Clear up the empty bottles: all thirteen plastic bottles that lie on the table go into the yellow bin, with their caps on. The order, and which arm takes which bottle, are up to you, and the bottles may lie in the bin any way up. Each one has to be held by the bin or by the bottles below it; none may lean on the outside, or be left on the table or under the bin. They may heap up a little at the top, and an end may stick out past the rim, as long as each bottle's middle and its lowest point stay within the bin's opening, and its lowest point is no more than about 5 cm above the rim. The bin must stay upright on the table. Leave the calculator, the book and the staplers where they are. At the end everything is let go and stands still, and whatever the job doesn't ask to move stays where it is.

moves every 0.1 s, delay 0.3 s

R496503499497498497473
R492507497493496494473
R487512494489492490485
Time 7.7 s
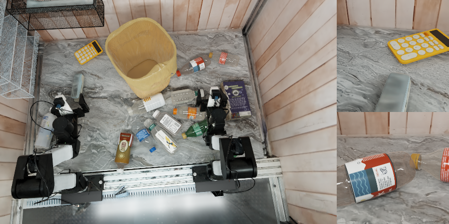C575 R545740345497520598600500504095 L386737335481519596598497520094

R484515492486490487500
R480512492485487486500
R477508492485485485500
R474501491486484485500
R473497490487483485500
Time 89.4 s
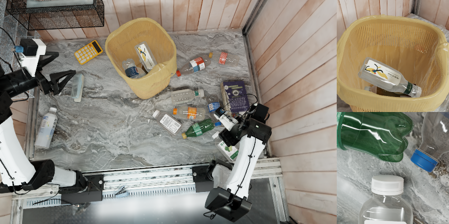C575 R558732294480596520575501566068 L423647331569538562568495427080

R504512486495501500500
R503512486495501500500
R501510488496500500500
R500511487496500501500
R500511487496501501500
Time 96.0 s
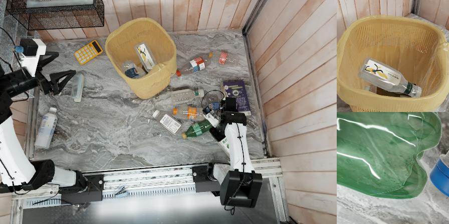C575 R553750296500600501579500561039 L423647331569538562568495427080

R469447519512502511490
R467447520513502511490
R467446522513502512490
R467447523513502512490
R468448524513502512490
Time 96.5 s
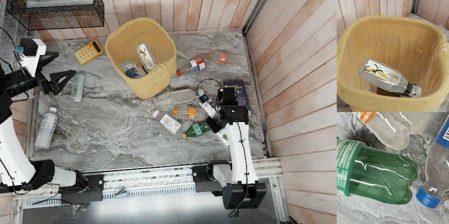C575 R544730306491598516579497561039 L423647331569538562568495427080

R467449524513501512490
R467448524514501513490
R467446525515501513490
R467445527515501513490
R466443529516501514490
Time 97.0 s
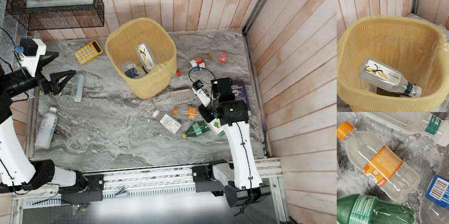C575 R531709317479592534580496560039 L423647331569538562568495427080

R466443530517500514490
R465442529517500514490
R465440529518500515490
R465438530518500515490
R466438530519500515490
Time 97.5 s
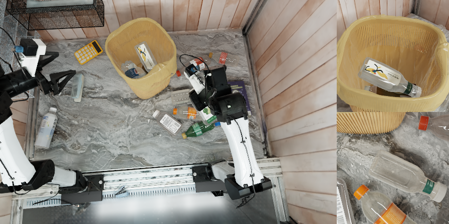C575 R520692326470583547581496559039 L423647331569538562568495427080

R466437530519500515490
R466437529519500515490
R466435530520501516490
R467434530520501516490
R467435530521501516490
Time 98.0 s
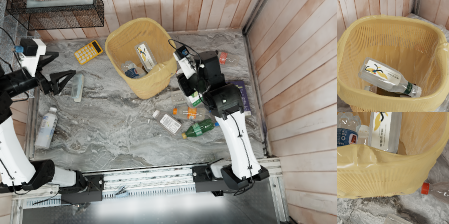C575 R507674336458568560581497559039 L423647331569538562568495427080

R466435531521501516490
R467440530521501516490
R468443529520501515490
R469452528518500514490
R469456529518500514490
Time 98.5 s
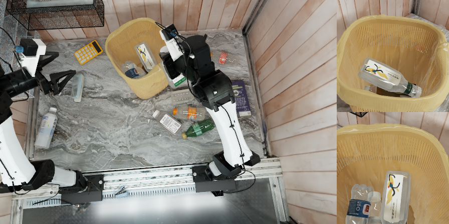C575 R493656347448548570580499560039 L423647331569538562568495427080

R469470528515500512490
R469479528512500510490
R471488526509499508490
R473494524507499507490
R477502519504499504490
